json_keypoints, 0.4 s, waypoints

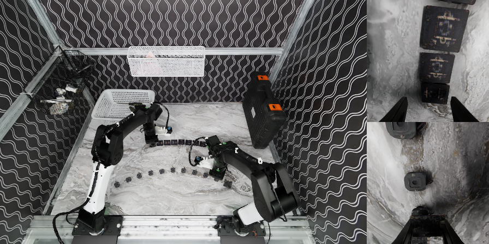R 220 -223 44, 2 -3 -100, 92 -39 3, 37. L 424 117 32, 2 0 -100, -98 -21 -1, 56. Camera -125 -62 879, 63 0 -78, 0 -100 0
{"right": {"points": [217.5, -219.4, 163.6, 194.0, -211.9, 42.7, 246.3, -234.1, 44.6]}, "left": {"points": [421.8, 117.0, 151.6, 386.4, 108.6, 31.1, 460.9, 124.6, 32.2]}}

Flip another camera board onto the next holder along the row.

{"right": {"points": [210.4, -222.5, 147.6, 186.8, -217.1, 27.3, 234.1, -237.2, 28.1]}, "left": {"points": [417.4, 119.0, 135.4, 378.4, 111.4, 15.7, 454.1, 127.7, 15.1]}}
